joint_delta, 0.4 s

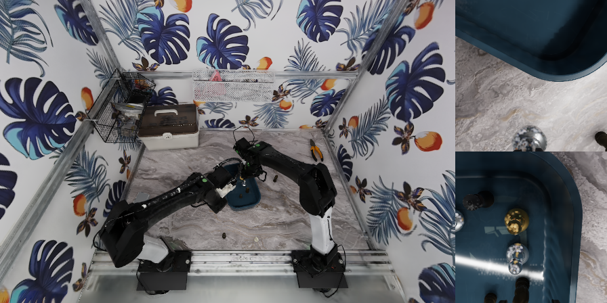R joints 39 118 99 -60 5 25, 353 -44 95, 18 3 -98, 22 -97 1, 29. L joints -46 81 58 -52 -1 3, 205 98 114, 17 -17 -97, -75 -67 -2, 11. Camera -127 58 887, 62 0 -78, 0 -100 0

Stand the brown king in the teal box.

R360376383510469338501 L571694725443503481495
